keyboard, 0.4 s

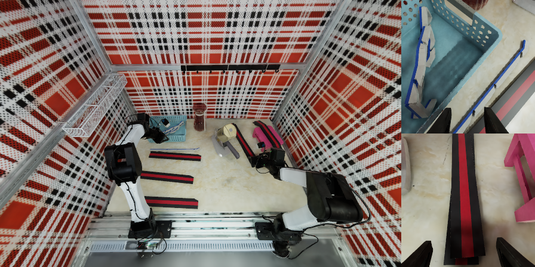R 349 753 425, -20 66 73, 96 0 27, 76. L -238 689 536, 47 80 37, 67 -6 -74, 38. Camera 798, 0 77 64, 100 0 0

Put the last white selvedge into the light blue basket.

R> x1 L> d12 f29 s15 e15 j1
